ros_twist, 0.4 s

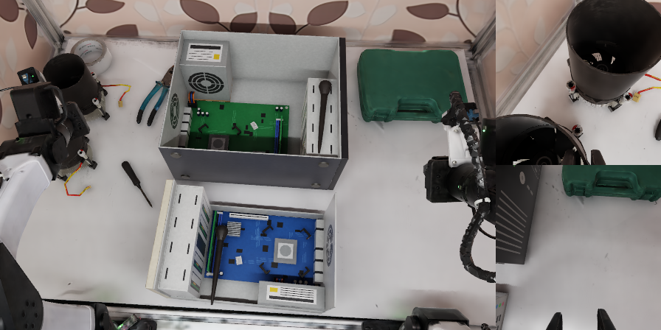R 267 -307 229, 57 3 -82, 4 -100 -1, 24. L 422 406 155, 67 31 -68, 42 -91 1, 10. Camera -3 1 857, 41 2 -91, 0 -100 -2

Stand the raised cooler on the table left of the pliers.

right_twist: {linear: {x: 0.000, y: 0.000, z: 0.000}, angular: {x: 0.00, y: 0.00, z: 0.00}}
right_gripper: {position: 0.024}
left_twist: {linear: {x: 0.000, y: -0.001, z: 0.001}, angular: {x: -0.01, y: 0.00, z: -0.01}}
left_gripper: {position: 0.000}
